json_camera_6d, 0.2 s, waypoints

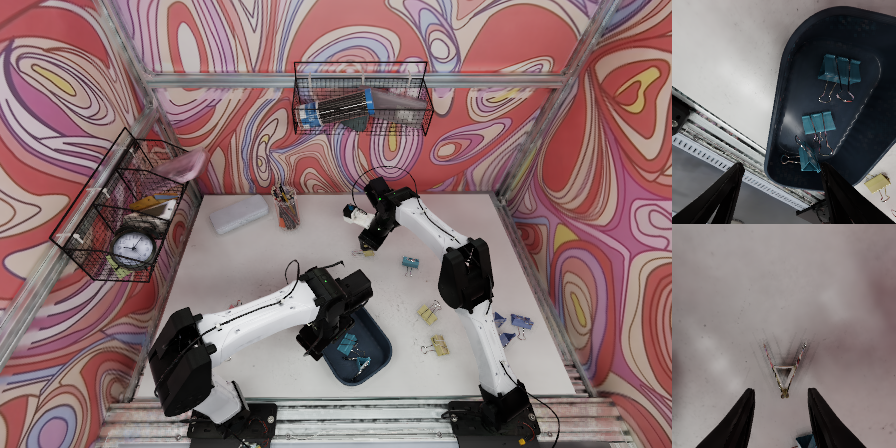R 101 54 1002, -26 47 84, 52 -67 53, 47. L -23 276 759, 0 64 77, 71 -54 45, 69. Camera 884, 0 -64 -77
{"right": {"position": [0.101, 0.054, 1.002], "rotation": [-0.815, -0.575, 0.072, 0.520, -0.670, 0.531], "gripper": 0.047}, "left": {"position": [-0.023, 0.276, 0.759], "rotation": [-0.703, -0.546, 0.456, 0.711, -0.536, 0.455], "gripper": 0.069}}

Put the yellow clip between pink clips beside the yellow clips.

{"right": {"position": [0.099, 0.049, 1.003], "rotation": [-0.809, -0.585, 0.056, 0.521, -0.670, 0.528], "gripper": 0.047}, "left": {"position": [-0.022, 0.276, 0.759], "rotation": [-0.702, -0.546, 0.456, 0.712, -0.535, 0.455], "gripper": 0.069}}
